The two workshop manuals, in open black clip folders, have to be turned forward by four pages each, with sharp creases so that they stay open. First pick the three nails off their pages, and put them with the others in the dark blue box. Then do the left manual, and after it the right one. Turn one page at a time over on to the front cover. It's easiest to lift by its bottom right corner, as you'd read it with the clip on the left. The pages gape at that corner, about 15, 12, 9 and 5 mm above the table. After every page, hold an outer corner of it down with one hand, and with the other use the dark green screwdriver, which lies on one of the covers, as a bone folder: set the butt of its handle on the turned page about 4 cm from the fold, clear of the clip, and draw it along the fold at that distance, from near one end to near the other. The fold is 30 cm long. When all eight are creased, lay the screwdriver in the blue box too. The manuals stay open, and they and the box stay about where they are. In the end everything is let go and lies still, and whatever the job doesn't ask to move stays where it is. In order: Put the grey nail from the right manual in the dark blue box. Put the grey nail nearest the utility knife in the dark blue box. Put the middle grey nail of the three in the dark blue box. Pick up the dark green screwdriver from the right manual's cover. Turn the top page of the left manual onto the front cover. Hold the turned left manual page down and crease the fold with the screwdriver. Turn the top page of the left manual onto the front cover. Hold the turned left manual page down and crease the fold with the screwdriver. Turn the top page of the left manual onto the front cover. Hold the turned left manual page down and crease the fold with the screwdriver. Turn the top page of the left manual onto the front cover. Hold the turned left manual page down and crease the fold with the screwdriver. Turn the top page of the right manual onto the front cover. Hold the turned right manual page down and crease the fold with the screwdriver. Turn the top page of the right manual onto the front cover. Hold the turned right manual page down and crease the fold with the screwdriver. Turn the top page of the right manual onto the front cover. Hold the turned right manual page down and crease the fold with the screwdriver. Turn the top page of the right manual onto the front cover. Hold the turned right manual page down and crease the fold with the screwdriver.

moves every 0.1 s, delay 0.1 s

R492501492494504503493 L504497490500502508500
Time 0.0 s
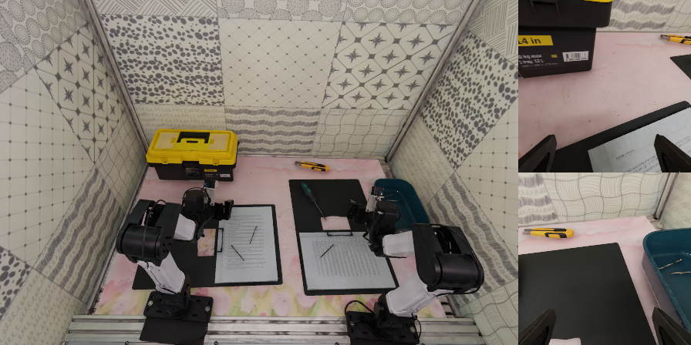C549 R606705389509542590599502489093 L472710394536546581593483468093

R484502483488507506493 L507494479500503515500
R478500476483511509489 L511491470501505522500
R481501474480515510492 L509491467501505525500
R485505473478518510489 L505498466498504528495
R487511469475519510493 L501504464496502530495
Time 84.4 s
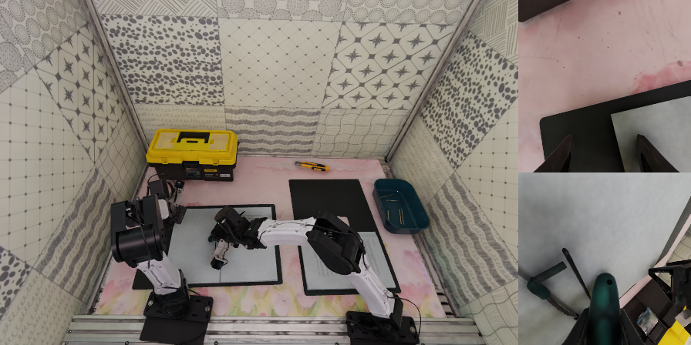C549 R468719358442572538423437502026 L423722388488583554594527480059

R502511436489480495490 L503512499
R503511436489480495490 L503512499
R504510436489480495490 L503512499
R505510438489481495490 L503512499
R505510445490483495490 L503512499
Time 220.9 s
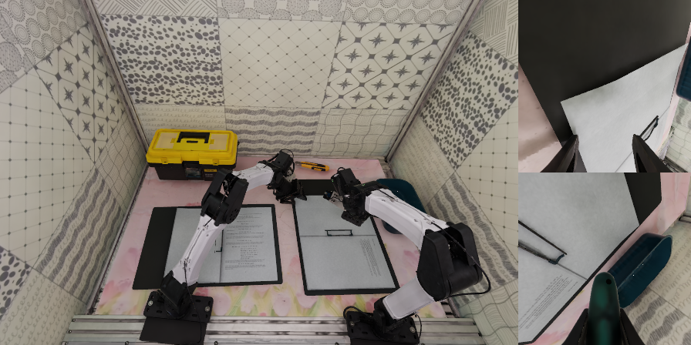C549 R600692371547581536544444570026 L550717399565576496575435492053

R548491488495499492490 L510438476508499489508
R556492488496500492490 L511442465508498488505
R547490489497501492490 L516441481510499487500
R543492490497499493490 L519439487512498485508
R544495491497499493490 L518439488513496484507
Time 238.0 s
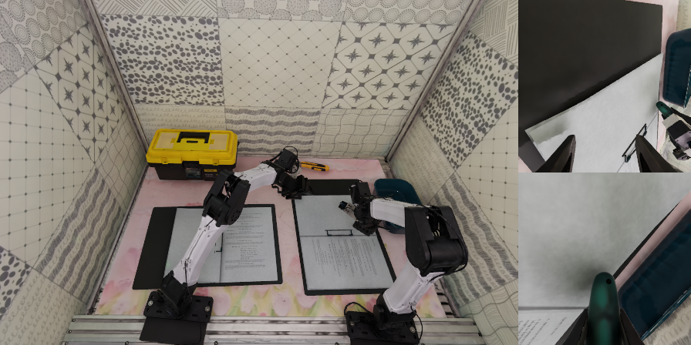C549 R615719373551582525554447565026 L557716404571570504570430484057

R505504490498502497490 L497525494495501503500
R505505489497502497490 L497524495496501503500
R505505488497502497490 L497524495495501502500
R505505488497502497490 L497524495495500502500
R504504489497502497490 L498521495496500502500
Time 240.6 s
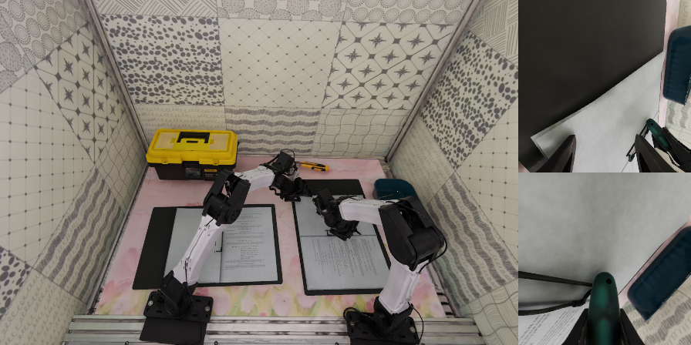C549 R593719369561575527545440566026 L556719404574567501567427484056

R437506508504497514490 L493511495498499506500
R436506507505497515490 L494511495498499506500
R436506507505497514490 L493511495498499506500
R436506507505496514490 L493511495498499506500
R436506507506494514490 L493511495498499506500
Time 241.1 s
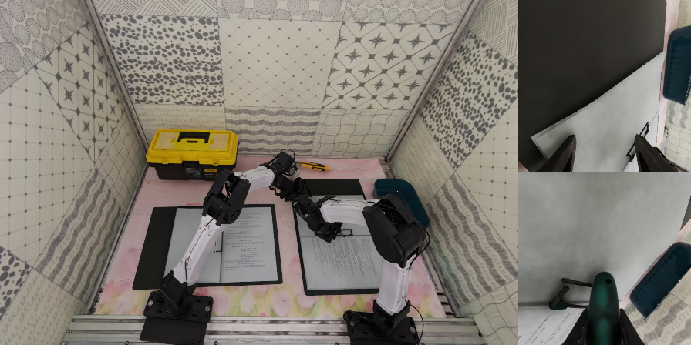C549 R578719368560573533541437566026 L556719404574567501567427484056

R436506506506493515490 L494511494498499506500
R437506506506492515490 L493511495498499506500
R444506507505494515490 L493511495498499506500
R448506508504495515490 L493511495498499506500
R451506508504496515490 L493511494498499506500
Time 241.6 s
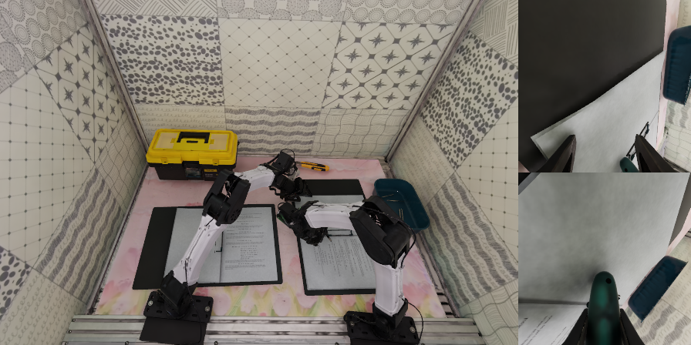C549 R567719368558571541534434567026 L556719404574567501567427484056

R452505508504495515490 L493511495498499506500
R453506508503495516490 L494511494498499506500
R457505508503497516490 L493511495498499506500
R458506508502497516490 L493511494498499506500
R458505508502498515490 L493511495498499506500
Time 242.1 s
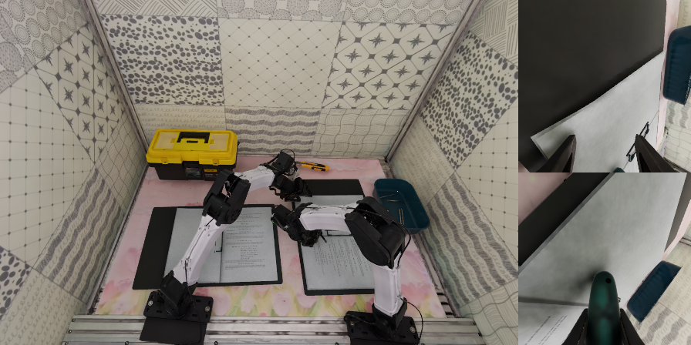C549 R563719368556570544532433567026 L556719404574567501567427484056

R457505508502498515490 L494511495498499506500
R456505508502498515490 L494511495498499506500
R458505507502498515490 L493511495498499506500
R462505507502498515490 L494511494498499506500
R465505506501498515490 L493511495498499506500
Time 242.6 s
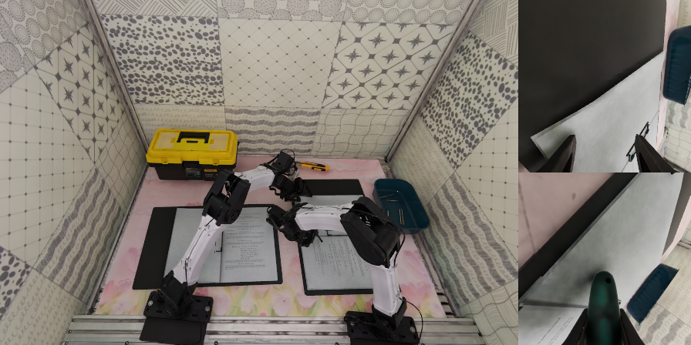C549 R559719368556570545531432566026 L556719404574567501567427484056

R466505507501498515490 L493511495498499506500
R467505507501498515490 L493511495498499506500
R467505507501498515490 L494511494498499506500
R469505506501499514490 L493511495498499506500
R477505505501499511490 L493511495498499506500
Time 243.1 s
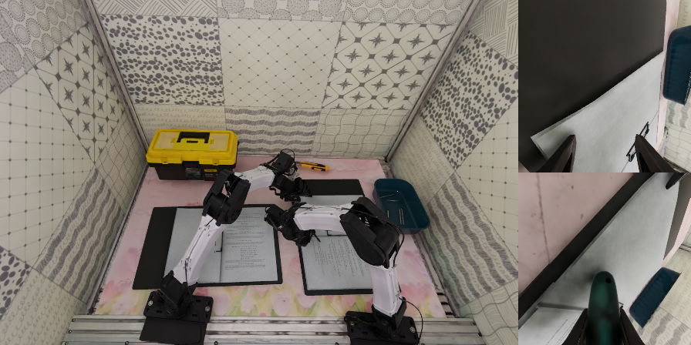C549 R554719369550573546535434566026 L556719404574567501567427484056

R487505503500500507490 L493511495498499506500
R494504502500500504490 L493511495498499506500
R495504502500500504490 L493511495498499506500
R504492501500500503490 L494511495498499506500
R512479500499501502490 L494511494498499506500
R518471500499501501490 L493511495498499506500
R527460499 L493511495498499506500
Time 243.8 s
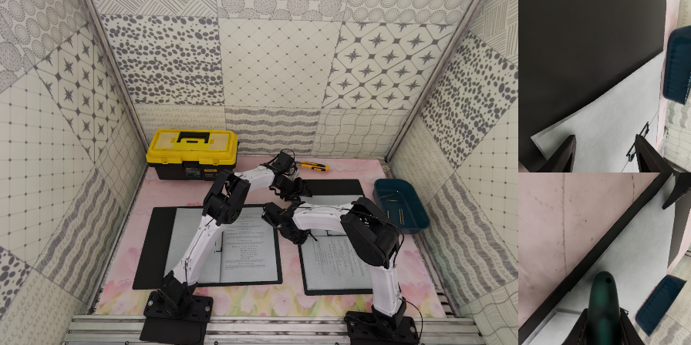C549 R551719369544578545540438568026 L556719404574567501567427484056

R539451498501501494490 L494511494498499506500
R545451497501502491490 L494511494498499506500
R555458494498502488490 L493511495498499506500
R562465492496502487490 L493511495498499506500
R565470491496502487490 L493511495498499506500
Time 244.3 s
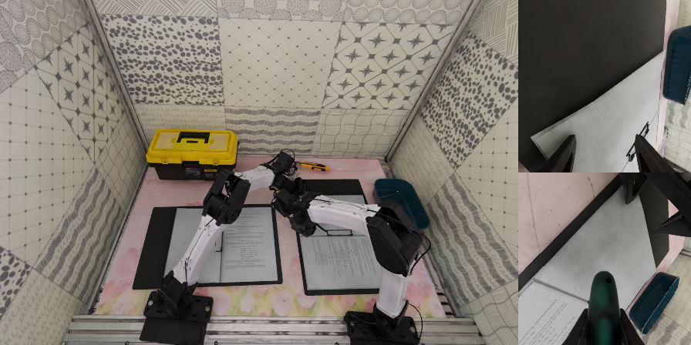C549 R558706371541579546543439567026 L556719404574567501567427484056

R566472491496502488490 L493511495498499506500
R564474491495501489490 L494511494498499506500
R565476491495501490490 L493511495498499506500
R551481491496500490490 L493511495498499506500
R550482490496500491490 L493497495498499506500
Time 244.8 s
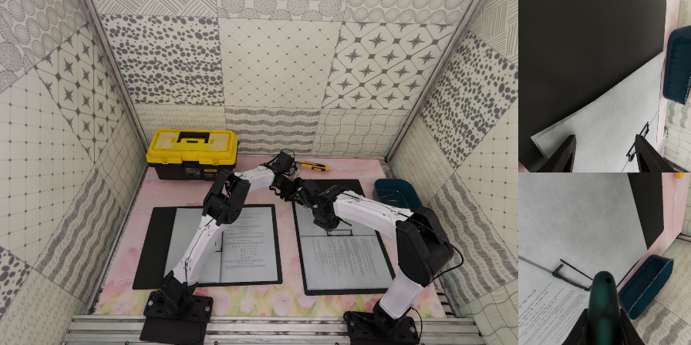C549 R577699370545579541543440568026 L556719404574567501567427484056

R551482491495500491490 L493483494499499505500
R559481490495501492490 L493469495500499505500
R550482490496502492490 L494470495500499504500
R547483489496501492490 L494459493500499503500
R549486489495500492490 L496447491
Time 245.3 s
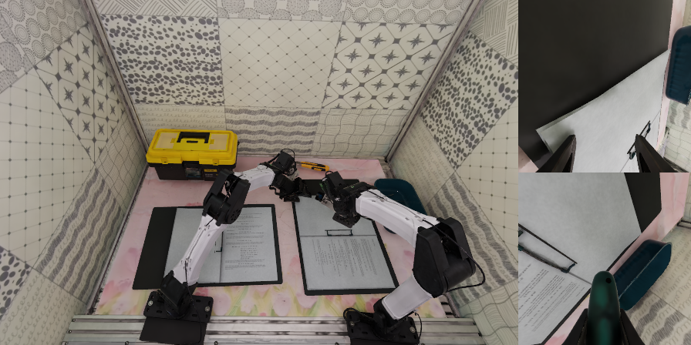C549 R590695371546580538543442570026 L555719403571570500569429487056

R557486488494501492490 L497435490503499500500
R548486488496501492490 L501436495506499497500
R545488489496500493490 L504437484507498495506
R547491489496499493490 L504444472506497493506
R556492489496500493490 L503452459504497493500
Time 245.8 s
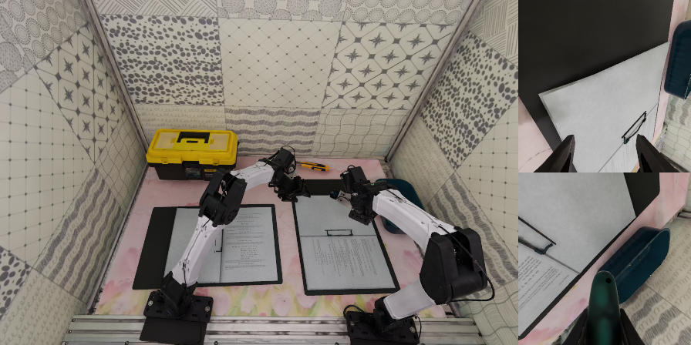C549 R606692371547581534543445571026 L551713393568573497573432491062

R545492489497501493490 L507454475506497493500
R541493491498499493490 L509452479507496491506
R542495492498499494490 L508453479508495490506
R551496491498500494490 L504455469506495491500
R544494490499501494490 L508454477507496491500
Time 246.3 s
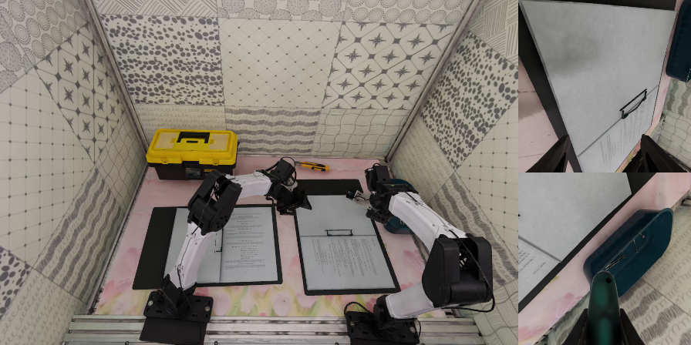C549 R620692371548581533543445572026 L550712379568573496573432495067

R540494492499500494490 L511453478507496489506
R542495492499499495490 L508456476507495489506
R549497492499500495490 L505459468505494489500
R541498490498501495490 L508458477506495490500
R538500491497500495490 L509457479506494489507
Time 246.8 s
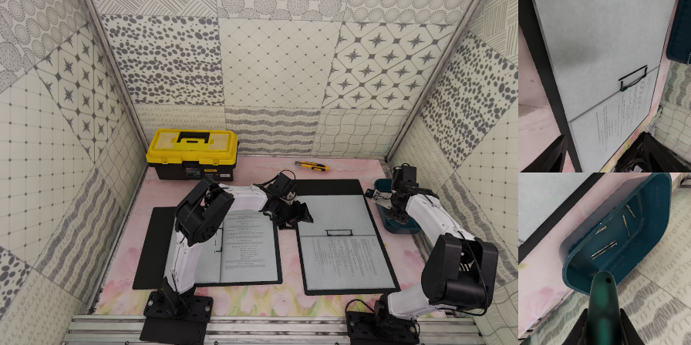C549 R635691372549580535542443570026 L549710364570571496571430498073

R540502492496500496490 L508459478506494488507
R548503493496501496490 L505462468504493488500
R541500492497501495490 L507462476505495488500
R539494496499500495490 L509461478505494487506
R542491498500500495490 L508463477505493487506
